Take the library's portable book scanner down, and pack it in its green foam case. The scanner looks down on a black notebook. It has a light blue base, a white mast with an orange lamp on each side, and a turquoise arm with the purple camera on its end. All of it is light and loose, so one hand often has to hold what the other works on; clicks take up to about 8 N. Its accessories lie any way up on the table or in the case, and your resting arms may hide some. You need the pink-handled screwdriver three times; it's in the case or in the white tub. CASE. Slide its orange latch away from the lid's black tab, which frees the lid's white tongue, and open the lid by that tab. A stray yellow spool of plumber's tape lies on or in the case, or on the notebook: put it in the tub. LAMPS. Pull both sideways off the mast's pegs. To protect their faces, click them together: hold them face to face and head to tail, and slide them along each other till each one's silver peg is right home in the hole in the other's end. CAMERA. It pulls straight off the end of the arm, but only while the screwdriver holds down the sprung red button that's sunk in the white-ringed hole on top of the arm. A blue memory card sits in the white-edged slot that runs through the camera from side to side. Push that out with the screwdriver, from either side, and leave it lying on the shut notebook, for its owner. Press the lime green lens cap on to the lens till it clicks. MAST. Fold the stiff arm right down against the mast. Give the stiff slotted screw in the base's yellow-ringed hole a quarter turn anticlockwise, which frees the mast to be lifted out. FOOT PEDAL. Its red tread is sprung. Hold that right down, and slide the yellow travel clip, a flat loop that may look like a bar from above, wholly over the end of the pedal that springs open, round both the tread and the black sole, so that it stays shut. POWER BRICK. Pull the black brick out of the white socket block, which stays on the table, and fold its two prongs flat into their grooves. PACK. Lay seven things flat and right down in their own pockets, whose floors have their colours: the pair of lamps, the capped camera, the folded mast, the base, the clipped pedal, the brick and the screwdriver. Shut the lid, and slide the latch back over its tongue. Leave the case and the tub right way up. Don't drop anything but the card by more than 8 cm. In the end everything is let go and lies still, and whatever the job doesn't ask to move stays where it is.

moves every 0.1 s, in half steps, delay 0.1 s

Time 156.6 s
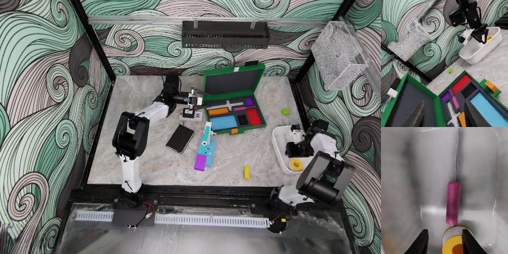C560 R617727347499598520600501500041 L521680392599509493489567427045

R518496531513506495500
R518492531514504497500
R518492529514504497500
R516492530514502497500
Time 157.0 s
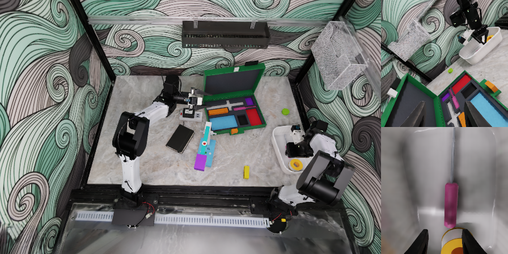C560 R618728347500598520600500498041 L521680392599509493489567427045

R516490530514502497500
R513492526512502500500
R508492521510500500500
R503492516506500501500
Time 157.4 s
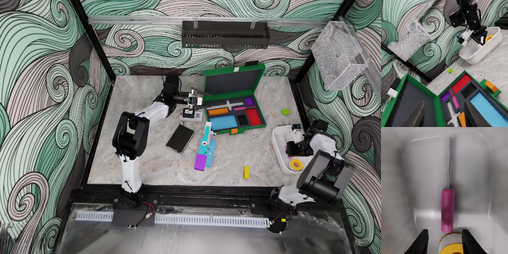C560 R619728349501597523600499498041 L521680392599509493489567427045

R502490512
R501492508
R501494506
hold
